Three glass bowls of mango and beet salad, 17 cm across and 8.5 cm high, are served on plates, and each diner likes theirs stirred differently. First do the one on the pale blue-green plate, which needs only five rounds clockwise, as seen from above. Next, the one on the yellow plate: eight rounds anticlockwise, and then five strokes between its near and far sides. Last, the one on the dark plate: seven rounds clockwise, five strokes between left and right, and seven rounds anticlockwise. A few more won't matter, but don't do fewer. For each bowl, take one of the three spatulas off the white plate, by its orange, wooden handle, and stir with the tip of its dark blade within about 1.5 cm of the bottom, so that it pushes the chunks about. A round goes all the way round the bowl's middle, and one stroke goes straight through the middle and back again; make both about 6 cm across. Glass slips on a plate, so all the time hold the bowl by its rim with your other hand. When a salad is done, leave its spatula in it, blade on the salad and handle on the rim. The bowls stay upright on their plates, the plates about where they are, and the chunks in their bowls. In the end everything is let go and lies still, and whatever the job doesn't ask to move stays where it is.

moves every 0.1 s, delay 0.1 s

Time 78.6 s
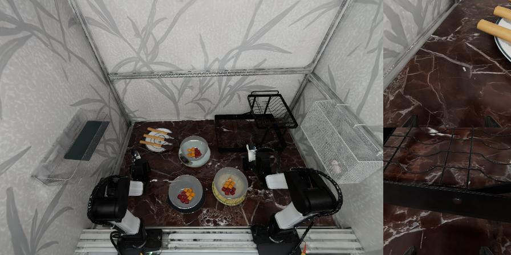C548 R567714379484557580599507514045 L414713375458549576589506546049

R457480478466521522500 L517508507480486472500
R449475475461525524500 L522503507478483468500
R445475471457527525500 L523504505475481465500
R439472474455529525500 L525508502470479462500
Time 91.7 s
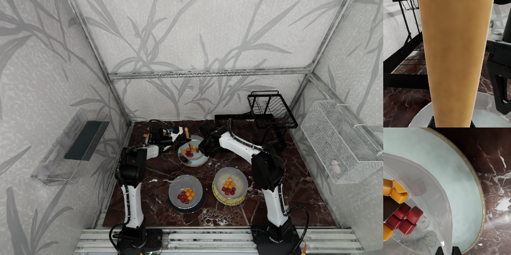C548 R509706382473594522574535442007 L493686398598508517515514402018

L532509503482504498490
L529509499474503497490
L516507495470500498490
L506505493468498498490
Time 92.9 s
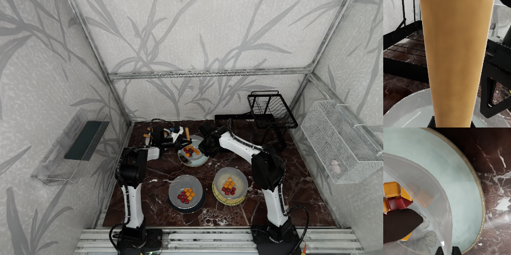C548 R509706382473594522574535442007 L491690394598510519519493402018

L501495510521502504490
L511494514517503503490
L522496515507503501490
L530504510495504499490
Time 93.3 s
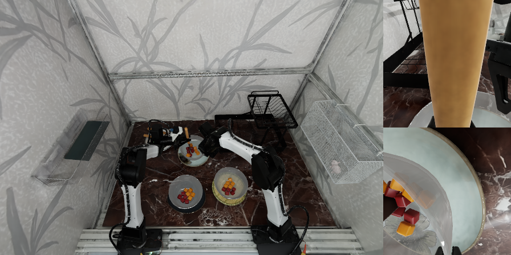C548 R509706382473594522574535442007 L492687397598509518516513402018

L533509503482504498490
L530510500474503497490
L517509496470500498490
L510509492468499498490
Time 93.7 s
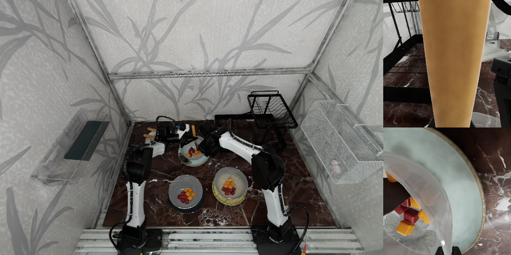C548 R509706382473594522574535442007 L501686398599508511511503401018

L496510488472497499490
L484511486476495500490
L470509486487493502490
L462501489498491503490
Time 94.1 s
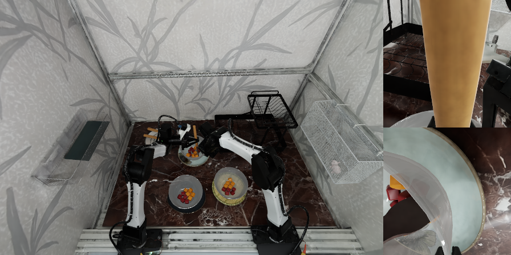C548 R509706382473594522574535442007 L501690394599509510512481403018

L460497495508492504490
L462496500517493505490
L475495505523496505490
L485495507525498505490
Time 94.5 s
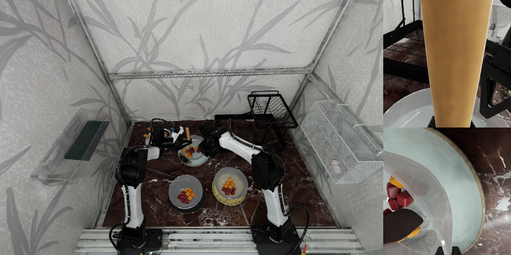C548 R509706382473594522574535442007 L491690394598511518519493402018

L500495509521501504490
L511494512518503503490
L522495514508504500490
L530502511497505499490
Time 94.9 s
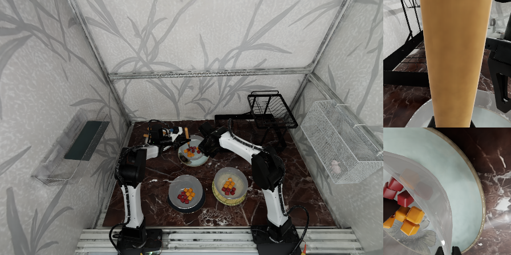C548 R509706382473594522574535442007 L492686398598509518516514402018

L533508503484505498490
L530509500475504497490
L519509495470501497490
L511512491467499498490
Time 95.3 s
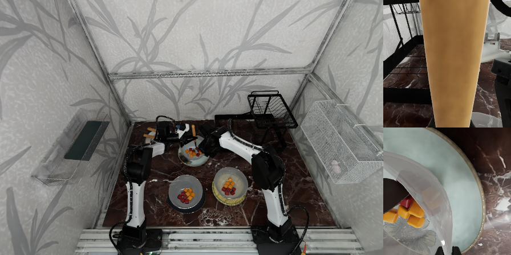C548 R509706382473594522573535442007 L501686398599507511511505401018

L497512488471497499490
L484513485475495500490
L472510485485493502490
L463503488496491503490
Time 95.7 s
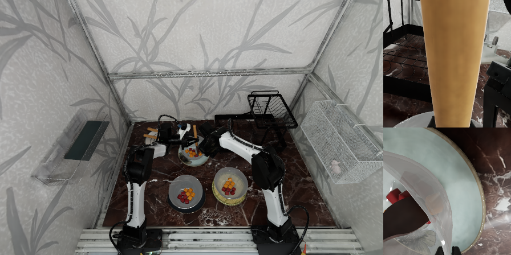C548 R509706382473594522573535442007 L502689395599509510511482402018

L461497495504491503490
L465497500510493503490
L478496502509495503490
L487496500506497502490
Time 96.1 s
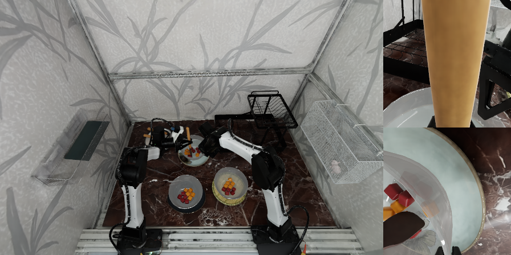C548 R509706382473594522574535442007 L492690394598510518519487403018

L492495497503498501490
L493495497
L493494497
L493493498
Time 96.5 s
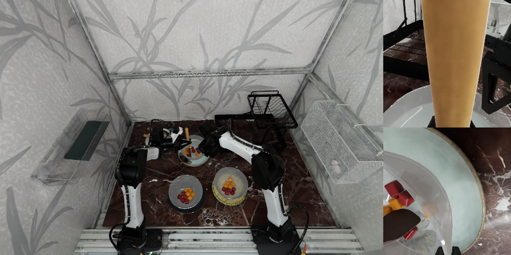C548 R509706382473594522574535442007 L491690393598511518519489402018

L493494499
L495497501
L496501501
L497503501
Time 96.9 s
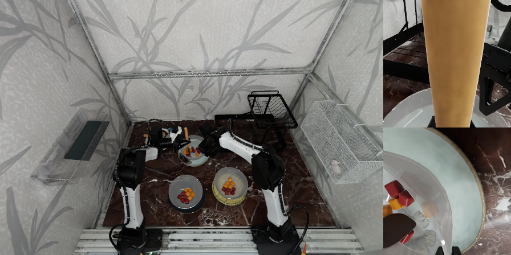C548 R509706382473594522574535442007 L490688393598510519519491402018

L498503501
L498503501
L498502501
L498502501
L499502501
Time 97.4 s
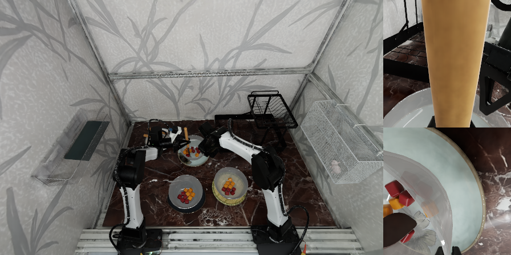C548 R509706382472594521574535442007 L490688393598510519520490402018

L499501501
hold
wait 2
L500500506510501502490
L500500511520501504490
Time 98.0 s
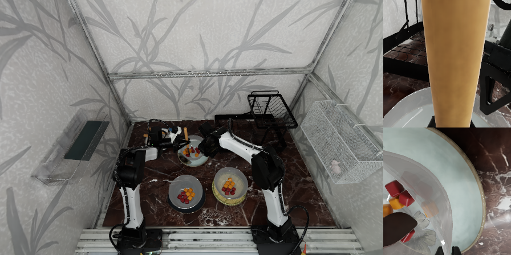C548 R509706381472594522574535442007 L490689393598511519520490403017

L508499516523503504490
L515498521524504503490
L526501521514505501490
R502500499 L535505516505506499490
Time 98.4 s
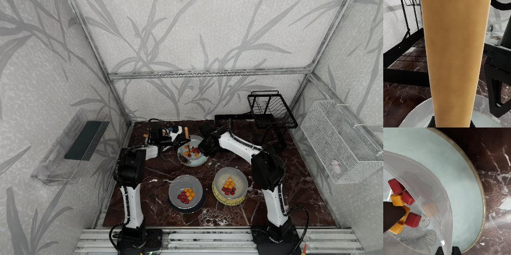C548 R508706382472593522574536443007 L491686397598510518517507402017

R502500499 L540508507492507498490
R502500499 L545506498483508496490
L538505491477507496490
L528505488474505496490
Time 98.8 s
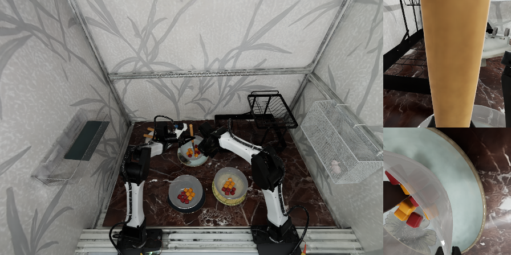C548 R508706382472593522574536443007 L500687399599509514515496401017

L511506486477502497490
L500506484481500498490
L487505482492499499490
L477495485503498500490
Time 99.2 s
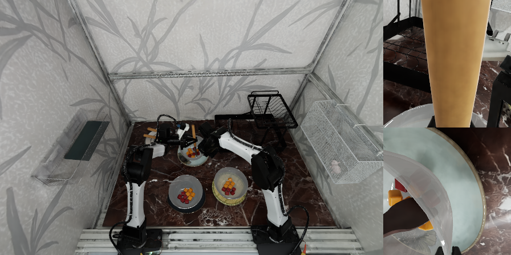C548 R508706382472593522574536443007 L500691396598511514516476404017

L474492490514498502490
L476493495522499503490
L488493500528502504490
L497494504531504505490
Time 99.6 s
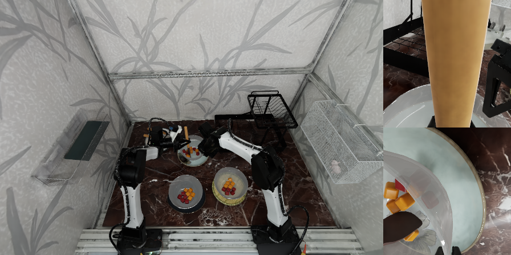C548 R508706382472593522574535443007 L489690395597512521523483404017

L512493506528507504490
L521492510525508502490
L532494513515509500490
L541501510505510498490
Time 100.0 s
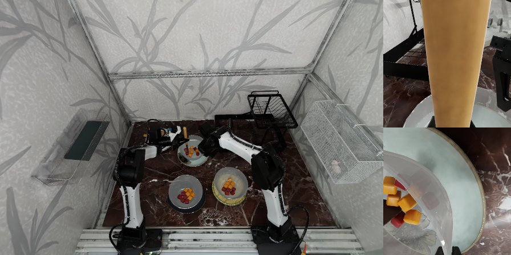C548 R508706382472594522574535443007 L489687399597510522521508403017

L547506502492511497490
L547507496483510496490
L537505491477507495490
L528505488474505496490
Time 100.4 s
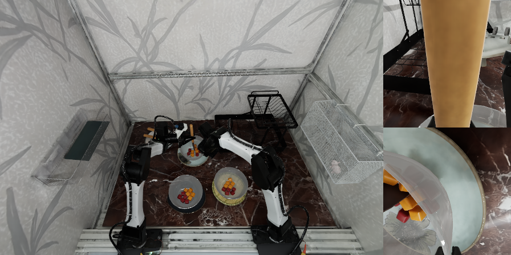C548 R508706382472594522574535443007 L499687399598510514515497401017

L512505486477503497490
L502506483481501498490
L489505481490499499490
L480497482500498500490
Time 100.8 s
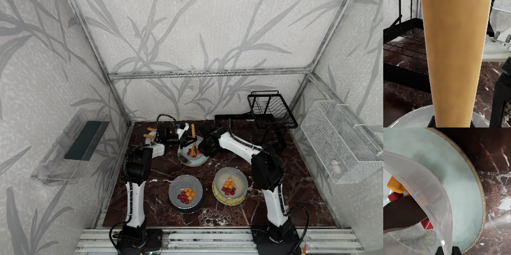C548 R508706381473594522574535442007 L499691396598512514517475405017

L474491490513498501490
L475493495521499503490
L487494500528502504490
L496493502531504505490
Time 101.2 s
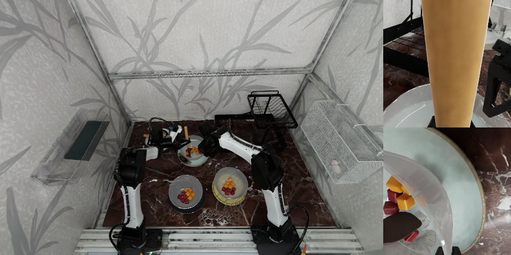C548 R508706381473594522574535442007 L488690395597512522524485404017

L511493506529507504490
L520493510526508503490
L531494513517508501490
L541501511506509499490
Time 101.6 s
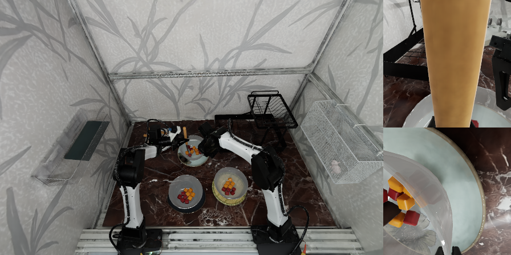C548 R508706381473594522574535442007 L489686399597510522521509403017

L547507502492510497490
L548509497483510496490
L538508492476508495490
L529506490473505495490
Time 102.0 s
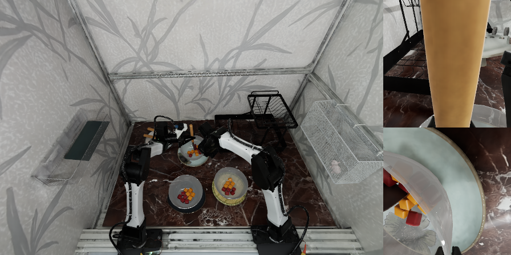C548 R508706381473594522574535442007 L499687400598510514515498401017

L514505486476503496490
L503505483481501498490
L490505481490499499490
L481499481499498500490
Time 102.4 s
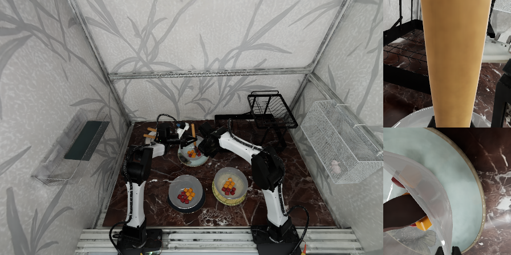C548 R509706381473594522574535442007 L499691396598511514517475405017

L474491489512498501490
L474493494520499503490
L485493500527502504490
L495493502531504505490
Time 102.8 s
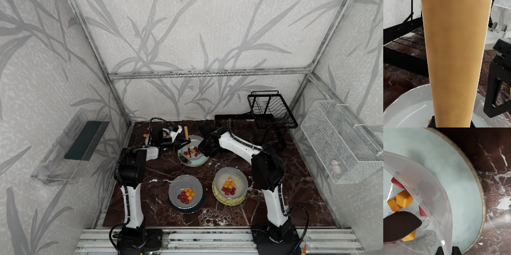C548 R509706381473594522574535442007 L489690395597512522524482404017

L511492504529507504490
L519493509526508503490
L529494513517508501490
L540499512507510499490
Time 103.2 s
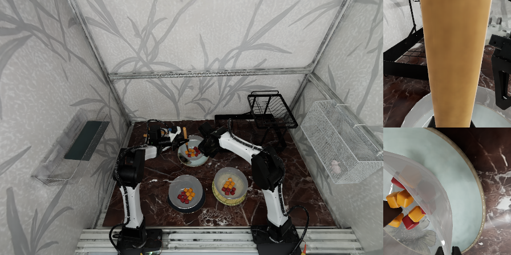C548 R509706381473594522574535442007 L489687399597510522521508403017

L546507503493510497490
L548509497484510496490
L539508491477508496490
L531505490474506496490
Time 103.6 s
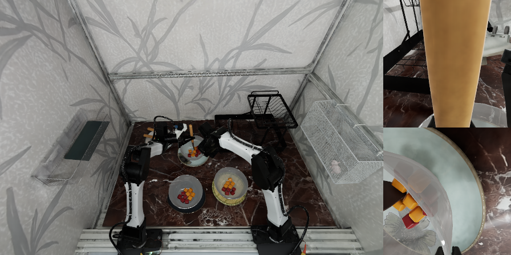C548 R509706381473594522574535442007 L498688400598510515515501401017

L515504487476503496490
L505504484479501497490
L491504483489499499490
L482499483499498500490
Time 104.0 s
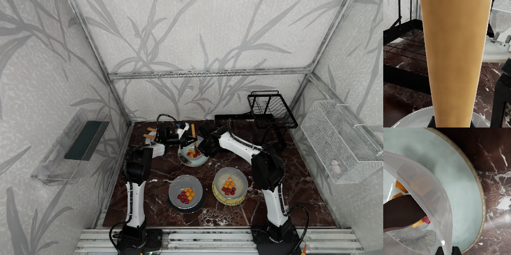C548 R509706381473594522574535442007 L499691396598511514516475405017

L486491490505500500490
L495492493505501500490
L506493495505504499490
L510494493505505499490
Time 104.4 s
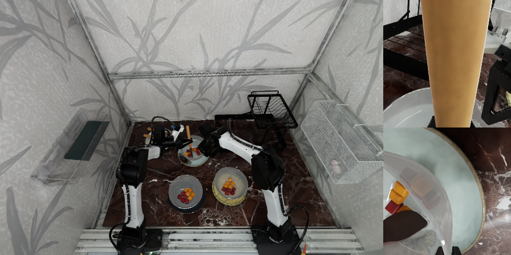C548 R509706381473594522574535442007 L493690395598512518521475405017

L510494493504505499490
L510494493504505499490
L509494494504504499490
L508494494504504499490
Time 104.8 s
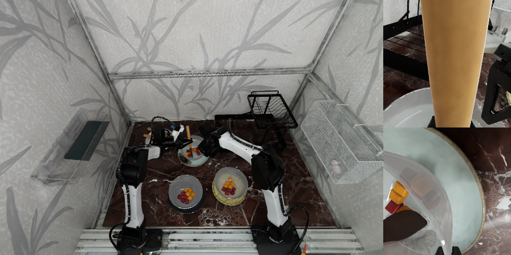C548 R509706381473594522574535442007 L494690395598512518520476405017

L507494495503503499490
L504495497503502499490
L501496500
L499497501
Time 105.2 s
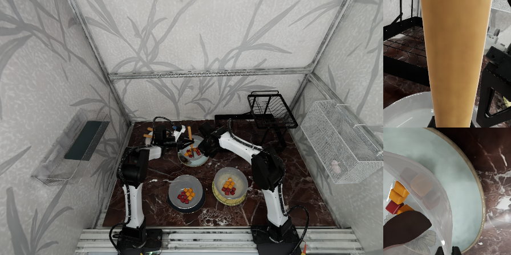C548 R509706381473594522574535442007 L495689394598511515517478404017

L499498501
hold
hold
hold
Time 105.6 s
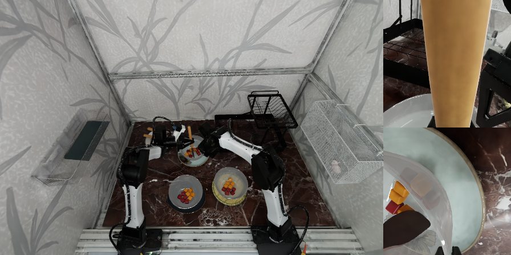C548 R509706381473594522574535442007 L496689394598510515517479404017

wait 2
L498512506487493505490
L496524511474486510490
L495523518465477517490
L496519523460471521490
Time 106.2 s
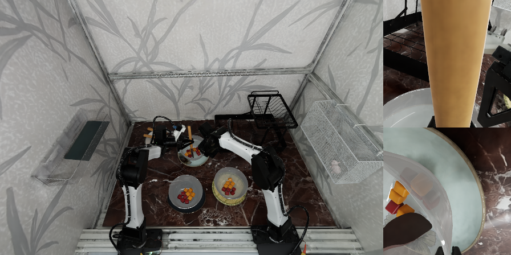C548 R509706381473594522574535442007 L495691396596518522527468409017

L496517520457466526490
L493517518456463529490
L488526513455462530490
L483535509454461531490
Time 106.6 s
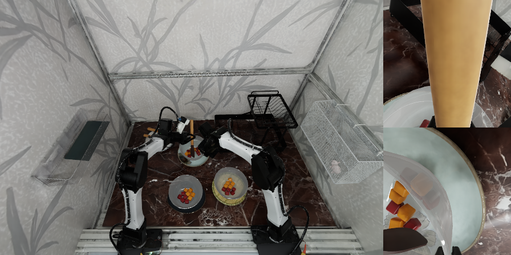C548 R509706381473594522574535442007 L497689403579548537559450437017

L480545506456462528490
L479555506458464527490
L480563504463469522490
L481560504469474519490
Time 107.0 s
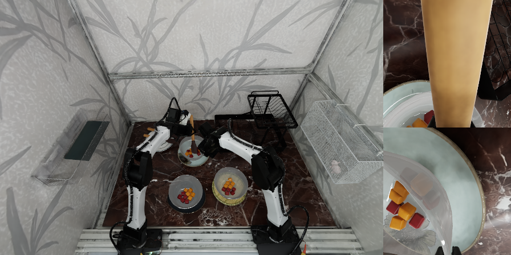C548 R509706381473594522574535442006 L496691409555574539583451475017

L484548501477481514490
L488535502484487510490
L491527499489492508514
L494524498492495506514
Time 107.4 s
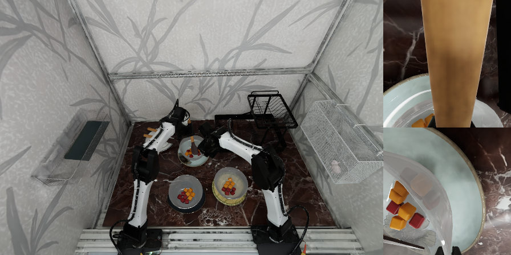C548 R509706381473594522574535442006 L493697411544583535589456493018

L495524496493496505512
L496525496493497505500
L496526495493498505500
L496525495493499505500
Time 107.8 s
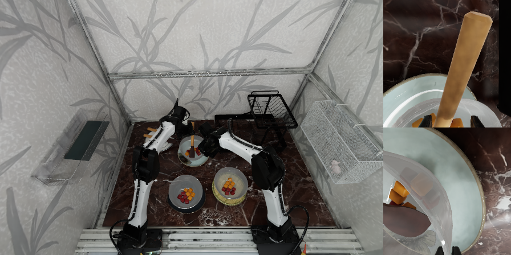C548 R509706381473594522574535442007 L493697411543583535590456495030

R500500500500500500538 L497524496494499505500
R500500500500500500538 L497518497495499504500
R499500501500500501523 L498510498497499502500
R497499501 L497509497497499502500
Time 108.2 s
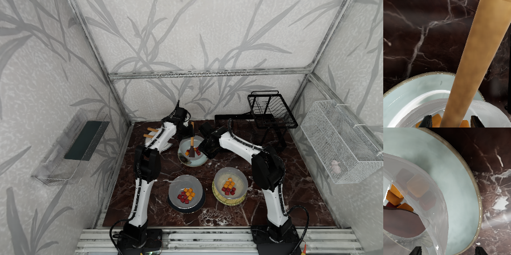C548 R510706381474594521574534442044 L493700411540586533591458497030

R497499501 L497509498
R497499501 L497509498
R497499501 L498509498
R497499501 L498508497
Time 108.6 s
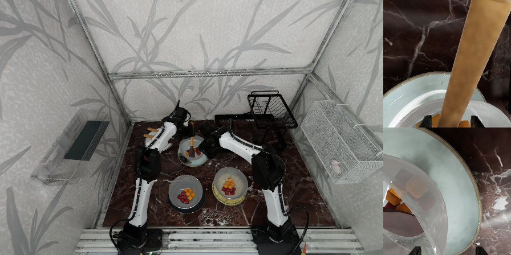C548 R509706381473594521574534442044 L493701411540586533591459497030

R497499501 L498507497
R498499501 L499506497
R498499501 L499503498
L500495503
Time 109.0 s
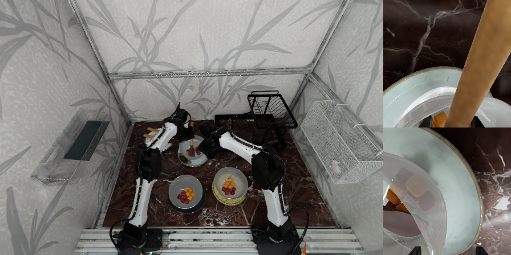C548 R509706381473594521574535442044 L492705409538588528592461500030

L501489505505500498500
L502488505505501498500
L502487505505501498500
L501484506505501498500
